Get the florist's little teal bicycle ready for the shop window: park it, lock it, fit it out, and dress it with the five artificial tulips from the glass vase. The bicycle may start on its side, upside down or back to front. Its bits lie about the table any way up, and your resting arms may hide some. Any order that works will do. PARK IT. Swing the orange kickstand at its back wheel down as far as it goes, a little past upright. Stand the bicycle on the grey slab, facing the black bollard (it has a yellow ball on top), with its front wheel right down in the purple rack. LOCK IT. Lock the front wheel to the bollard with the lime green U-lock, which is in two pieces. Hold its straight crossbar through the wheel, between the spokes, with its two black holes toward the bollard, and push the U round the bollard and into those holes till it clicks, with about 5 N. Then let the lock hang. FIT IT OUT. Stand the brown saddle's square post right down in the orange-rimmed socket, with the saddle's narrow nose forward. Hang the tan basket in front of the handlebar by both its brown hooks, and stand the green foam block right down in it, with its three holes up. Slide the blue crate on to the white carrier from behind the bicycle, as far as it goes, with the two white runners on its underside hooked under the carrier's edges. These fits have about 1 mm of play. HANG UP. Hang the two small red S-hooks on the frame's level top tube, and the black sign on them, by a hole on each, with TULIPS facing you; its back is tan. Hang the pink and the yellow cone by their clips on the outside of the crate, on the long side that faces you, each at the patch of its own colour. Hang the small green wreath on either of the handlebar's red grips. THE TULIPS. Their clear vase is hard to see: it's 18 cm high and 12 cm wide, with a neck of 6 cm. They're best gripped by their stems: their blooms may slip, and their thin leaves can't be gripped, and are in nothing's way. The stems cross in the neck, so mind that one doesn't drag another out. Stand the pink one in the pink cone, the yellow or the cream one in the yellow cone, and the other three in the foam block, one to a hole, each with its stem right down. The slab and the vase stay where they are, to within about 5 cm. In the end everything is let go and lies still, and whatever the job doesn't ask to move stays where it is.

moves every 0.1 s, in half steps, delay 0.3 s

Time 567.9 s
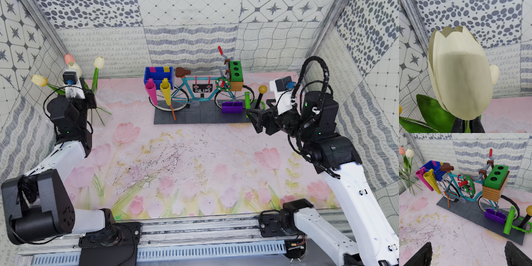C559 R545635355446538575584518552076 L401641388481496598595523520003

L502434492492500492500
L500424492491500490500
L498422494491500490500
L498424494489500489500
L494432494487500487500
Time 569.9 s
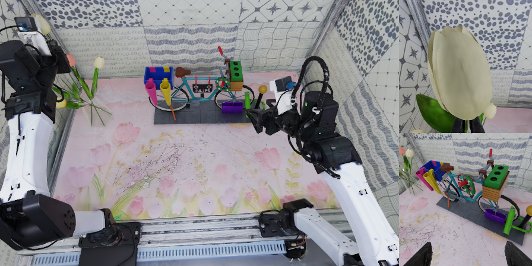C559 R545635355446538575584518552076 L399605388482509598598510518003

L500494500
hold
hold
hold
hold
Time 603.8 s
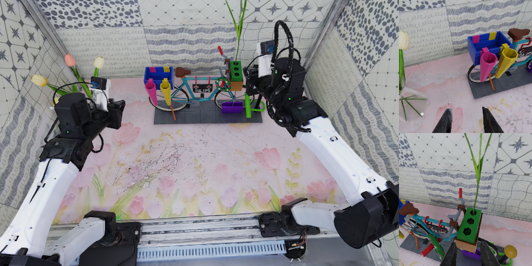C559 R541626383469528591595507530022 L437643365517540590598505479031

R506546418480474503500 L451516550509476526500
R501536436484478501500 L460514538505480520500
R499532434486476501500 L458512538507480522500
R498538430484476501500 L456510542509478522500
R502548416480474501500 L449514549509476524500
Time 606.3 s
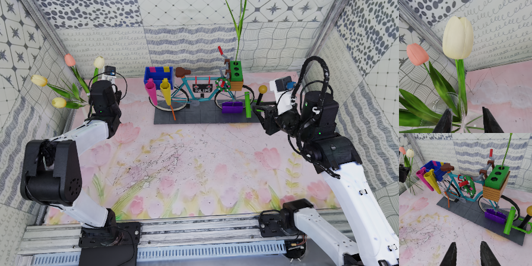C559 R545635355445538575583518552022 L408661400453522585579554529031

L494486508
L494488508
L494490508
L494492506
L496496504
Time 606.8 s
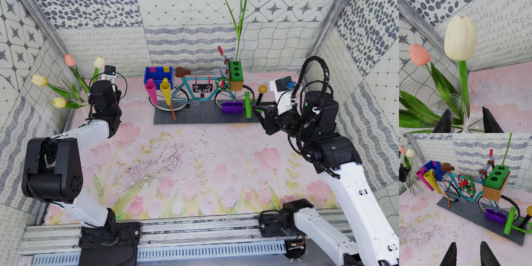C559 R545635355445538575583518552022 L407661401451520585577556531031

hold
hold
hold
hold
L497498512500498498500
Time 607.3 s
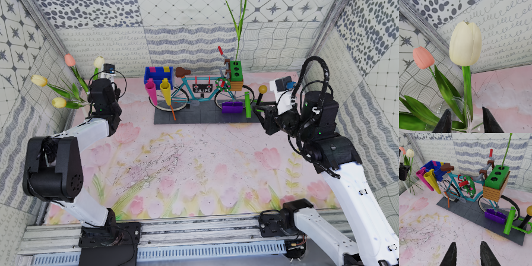C559 R545635355445538575583518552022 L406660401450519584576556533031

L493498524
L489502527
L487510523
L489514515
L493514514
L497512514
L497512514
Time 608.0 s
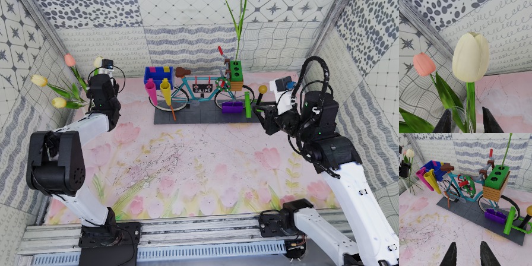C559 R545635355445538575583518552022 L404659406448517584575556535031

L499512514
L499514512
L501512512
L503512510496506498500
L508510506498506498500
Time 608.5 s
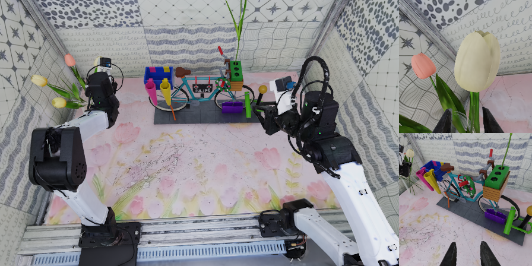C559 R545635355445538575583518552022 L402659408447517583575556536031

L510510505498506498500
L510510505498506498500
L510510505498506498500
L510510503
L508508502
L506506500
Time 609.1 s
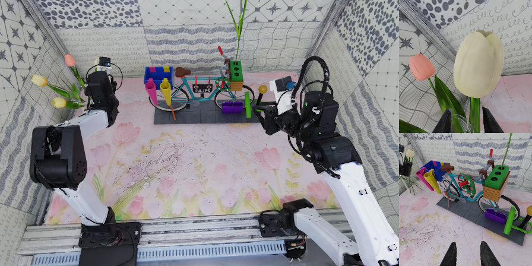C559 R545635355445538575583518552022 L401660409447518583575556536031

L504506500
L502506498
L500506498
L500506498
L500504498
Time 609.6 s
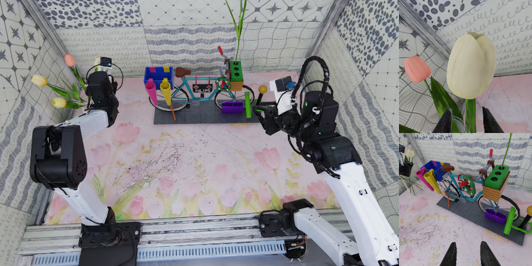C559 R545635355445538575583518552022 L402660410449518584576555534031

L500506498
L500506498
L500506498
L500506498
L500504498
L500504498
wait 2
L500502500498498500495
L500500500498498500495
L500500500498500500495
L498498500500500500495
L498494502502500500495
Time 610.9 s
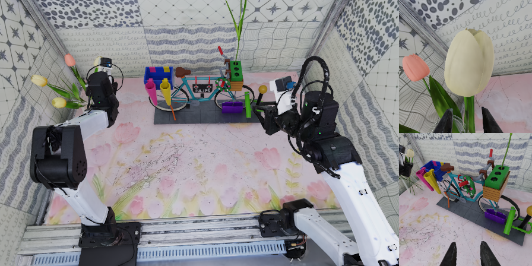C559 R545635355445538575583518552022 L402661410449519584576555534028

L500494502502500500495
L500494502502500500495
L500494502502500500495
L500494502502500500495
L500494502502500500495
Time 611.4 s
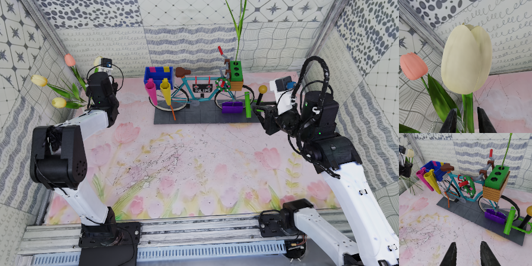C559 R545635355445538575583518552022 L402661410449520584576555533019

L500494502502500500495
L500494502502500500495
L500494502502500500495
L500494502502500500495
L500496502502500500495
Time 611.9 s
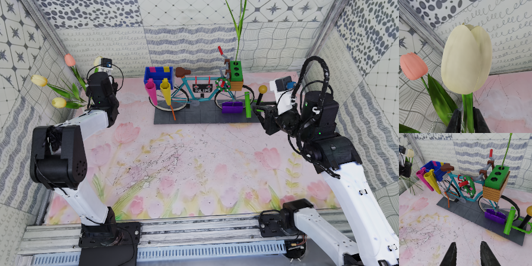C559 R545635355445538575583518552022 L402661410449520584576555533010

L502496502
L502496502
L500496502
L500496500
L500496500500500500509
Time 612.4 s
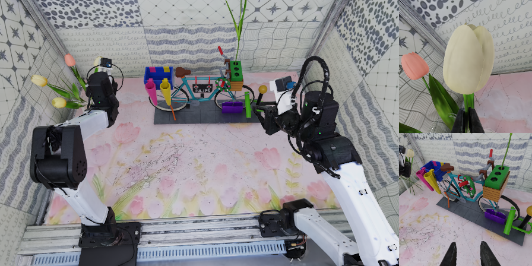C559 R545635355445538575583518552022 L402661409449519583576555534002

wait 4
L500486498504500496500
L502468498508500492500
L502454498513500489500
L502442496517500487500
L503432490519502485500
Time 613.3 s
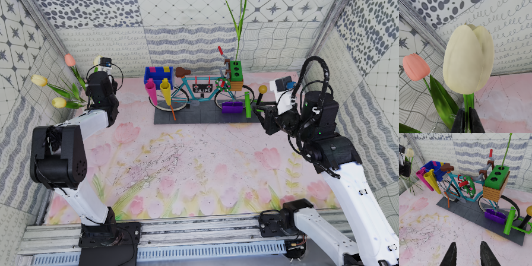C559 R545635355445538575584518552022 L402661410448519584576555535004

L503424486519502485500
L505418488519502487500
L505420490517502489500
L507428490512502491500
L510434491508502492500
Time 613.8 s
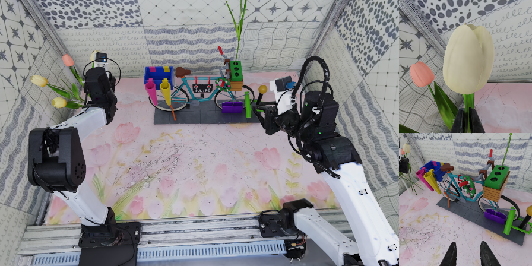C559 R545635355445538575584518552022 L402654410449516585580546539004

L512434491506502492500
L510432491506502492500
L513432489506502494500
L515434487506502494500
L517432487506502494500
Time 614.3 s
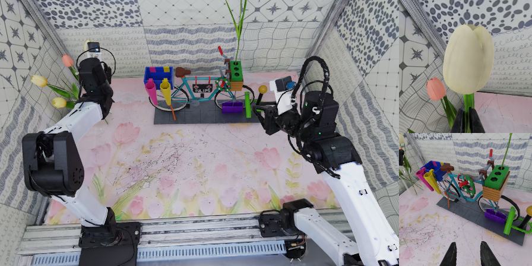C559 R545635355445538575584518552022 L402643411450513585582539542004

L515426487508500492500
L511412485510500493500
L509402482510500491500
L507392478512500491500
L505392476513502489500
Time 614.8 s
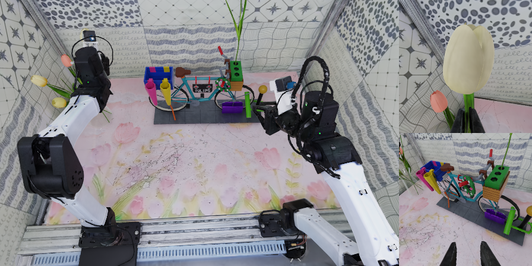C559 R545635355445538575584518552022 L404633412451512586583535543004

L503398472510502491500
L501406472508502490500
L500410470507502490500
L498412470505502490500
L497440474502502492500
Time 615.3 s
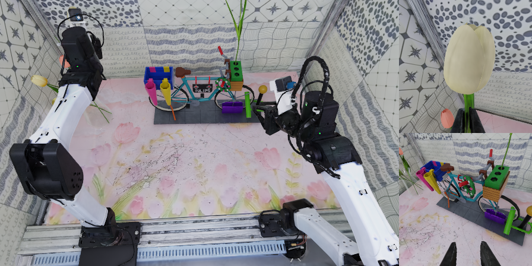C559 R545635355445538575584518552022 L404615411451507587585527546004

L501472480
L503506486492502498500
L503510488492502500500
L503502488
L503498488
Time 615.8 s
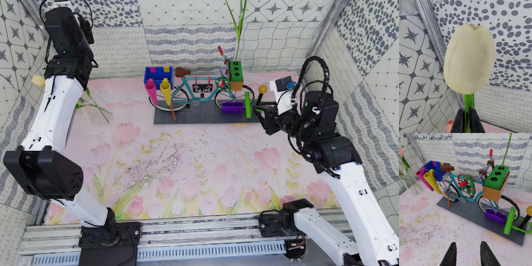C559 R545635355445538575584518552022 L404601409451504587586521547004

L501496490
L501494490
L501492490
L500496494
hold
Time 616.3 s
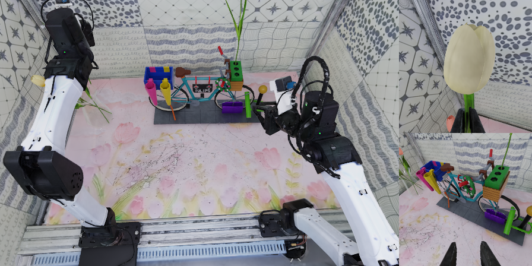C559 R545635355445538575584518552022 L404602409452507587586522546004

L500510504
L500510504
L500508504
L500504504
L500504504
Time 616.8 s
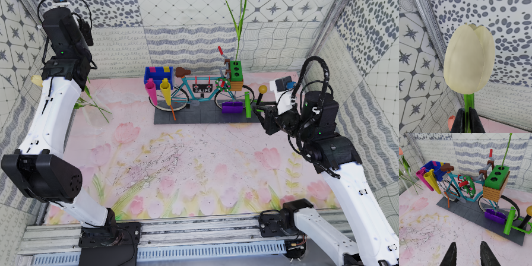C559 R545635355445538575584518552022 L404601407452506587586521546004

L500502504
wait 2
L500502504
R470500494504494502500 L523508485500508498490
R438500491508488506500 L544514468500516498496
R417498488509482510500 L561518451500520496497
R410492489511482513500 L573496438506524494498
R416484496515486515500 L575478434512524493498
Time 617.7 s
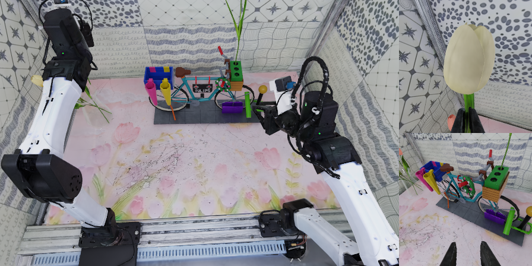C559 R543635354444538574583517553022 L405603407453508588587522545003

R414482498515486515500 L571480436512524493498
R414482496515486515500 L571488440510524493498
R412478496517486517500 L573500444508524492498
R412478494517486517500 L573504446506524492498
R412478494517486517500 L571502444507524490498
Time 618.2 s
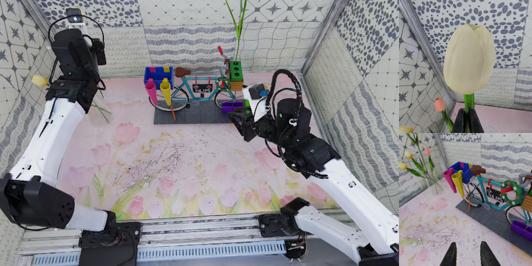C559 R524637351431531566572519567022 L418608395466511593593521531002

R412476496517486519500 L569500443507524490498
R412476494517486519500 L569500441507524490498
R410476491517484519500 L569502441507524490498
R410474489517482519500 L569506443506522492498
R411472487519482519500 L569506443504522492498
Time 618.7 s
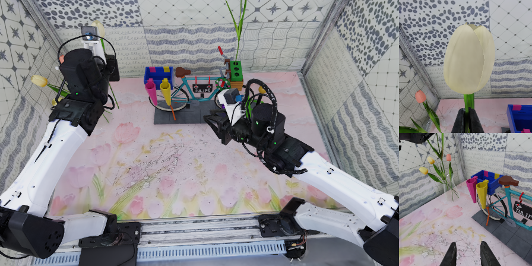C559 R506637349421521558562518577022 L433611384482512598597518516002

R409468485519482519500 L567506443504522492498
R407462483521480521500 L563506443505520490498
R407454485521480521500 L561508443505518490498
R436446491519486519500 L561510443505518490498
R464444492515492517500 L557508445505516490498
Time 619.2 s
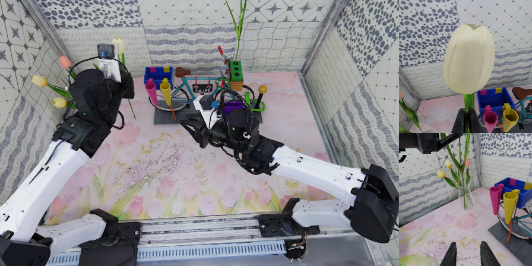C559 R488640347414513549551517585022 L448614373500511599599514498002

R486448491513496515500 L551506449502514492498
R490456492509496510500 L530500463504508492498
R490464492508496508500 L522498469504504492498
R490470492506496506500 L517502475502502494498
R490474492506496504500 L521500473502504494498
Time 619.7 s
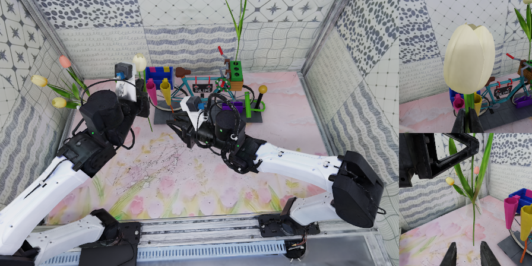C559 R479638347411505545545515588022 L463617361518511598598511481002

R494484494 L517498477502504494498
R498494498 L511498481502502494498
L507496484502500494498
L507496486504500494498
L507498486504500494498
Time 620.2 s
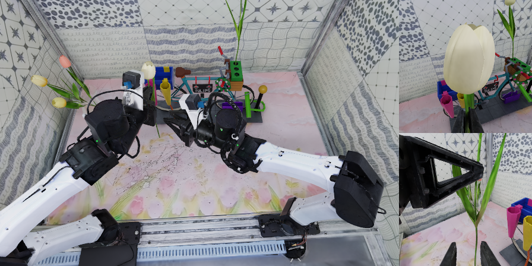C559 R478634346410501544544513589022 L468619356524511596596510475002

L507498486502500494498
L505494488502500494498
L498492492502498494498
R500504502 L494492494504496494498
R500504502 L492492496504496494498
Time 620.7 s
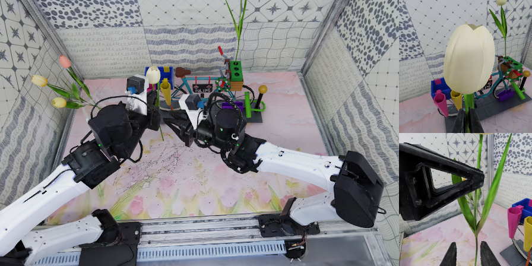C559 R478634345410501543543513589022 L471620354527511596596509472002

R500504502 L494492496502496496498
R500504502 L494492498502496496498
R500504500 L494492498502496496498
R500504500 L494492498
R500504500 L496492498
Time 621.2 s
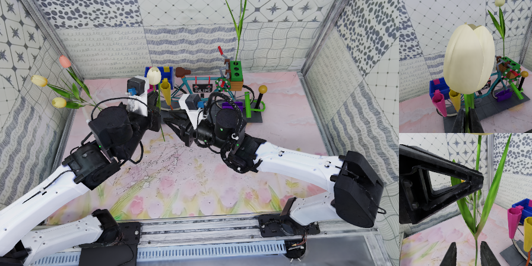C559 R478633345410501543543513589022 L472620353528510596596508472002

L498496498
hold
hold
hold
hold
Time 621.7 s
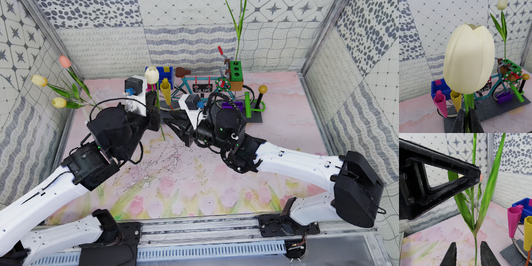C559 R478634345410501543543513589022 L471619353526509596596507473002

R492502510506500500500
R483502517512500501500
R477500523516500501500
R477494525518500503500
R479482519516500505500
R481476515512500507500
R483476513510500507500
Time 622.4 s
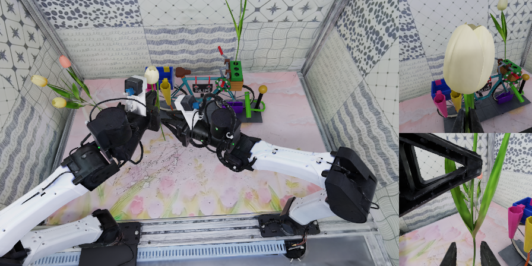C559 R475637347410503543543510590022 L471619353526509596596507473002

R483480511506500506500
R481486513504500504500
R481490513
R487492511
R490494509
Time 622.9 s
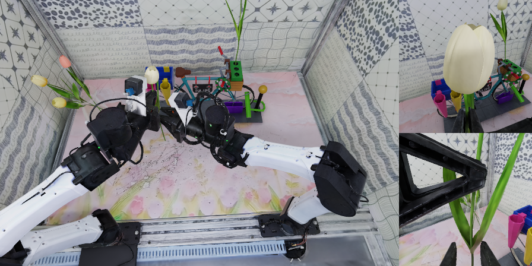C559 R471635350410500543543506590022 L471619353526509596596507473002

R488494509
R488492507
R488494507
R490494505
R490494503
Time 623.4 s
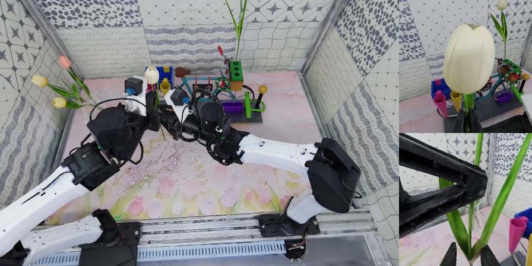C559 R469635352410499543543506590022 L471619353526509596596507473002

R494494502
R496496500
R496496500
R496496500
R496496500
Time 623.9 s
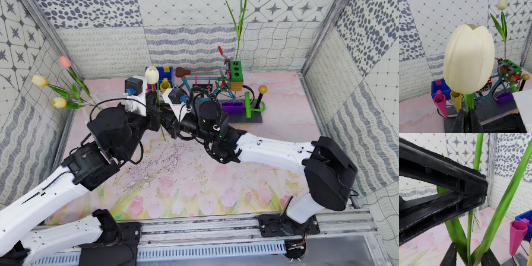C559 R468634353410499543543506590022 L471619353526509596596507473002

R496496500
R498496498
R498496498
R500496498
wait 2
R500500500500500500495
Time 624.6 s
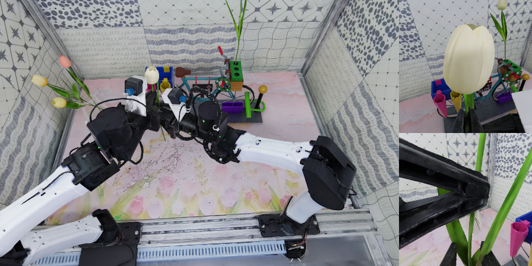C559 R467634353410498543543506590022 L471619353526509596596507473002

R500500500500500500495
R500500500500500500495
R500500500500500500495
R500500500500500500495
R500500500500500500495
R500500500500500500495
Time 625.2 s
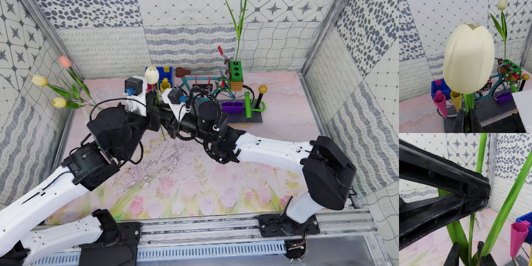C559 R467634353410498543543506590016 L471619353526509596596507473002

R500500500500500500495
R500500500500500500495
hold
hold
hold
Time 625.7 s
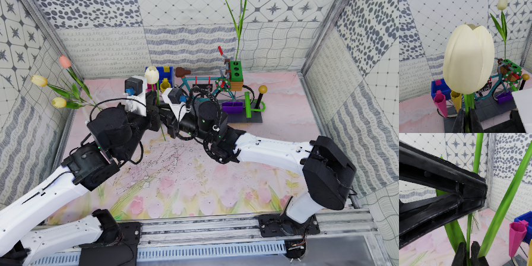C559 R467634353410498544544505590004 L471619353526509596596507473002

hold
R500500498500498500509
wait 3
R500500498500498500490 L500500502500500500517
L500500502500500500517
L500500500500500500513
R502500504
R504500506
R504500506
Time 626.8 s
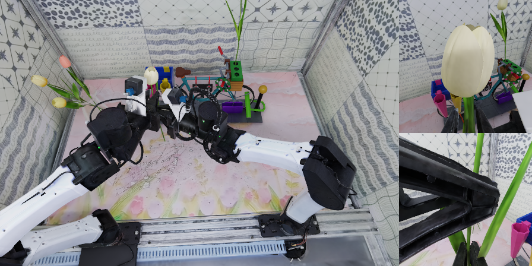C559 R467634352409498542542505591003 L471619353526509596596507473017

R502500506 L496498492
R502500504 L493498482
L492498470
L486498463
L484498465
L483502471
L485506475498494504500
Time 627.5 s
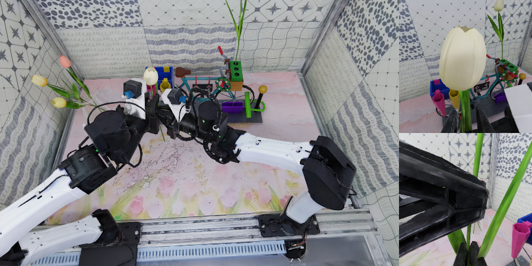C559 R467634352409498542542505591002 L471618350528508596596506472018

L485510479496494504500
L485510483496494504500
L485506483496496502500
L487506483
L489506483
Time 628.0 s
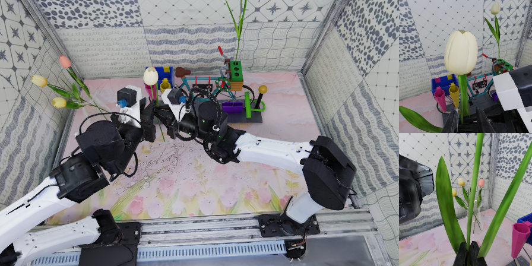C559 R467634352409498542542505591002 L470617344528507596596506471018

L491506490
L492508496
L494508500
L496508500
L496506500
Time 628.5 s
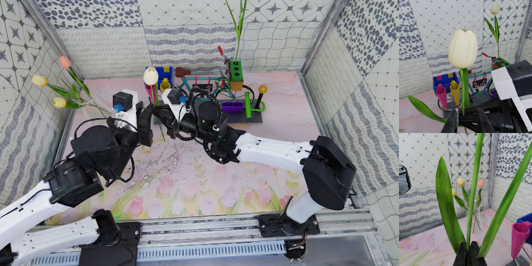C559 R467634352409498542542505591002 L469616341528507596596506471018

L496506500
L498506500
L498504500
hold
hold
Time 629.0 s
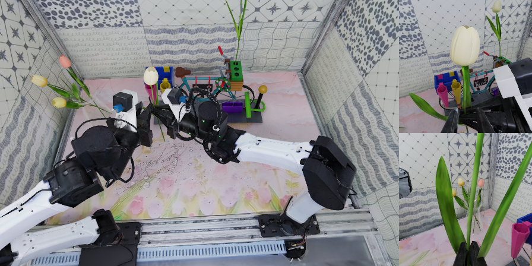C559 R467634352409498542542505591002 L468617341527508596596506472018

hold
hold
R523486515504508504499 L484514509492504498500
R545472530506516508499 L467530516484508495500
R564460541509522510499 L455542522478512493500
R560460533509520510499 L475536511480516493500
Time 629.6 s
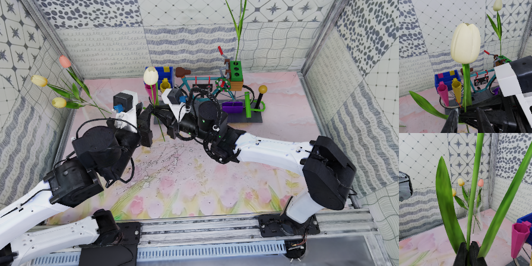C559 R467634352409498542542505591002 L468618341527509596596506473018

R565454529509520512499 L490542507476524493500
R567454529509520512499 L492548510474528493500
R572456536509522512499 L477552517472526493500
R563466529507518510499 L494540508478526493500
R561462527505518510499 L502540504476532491500
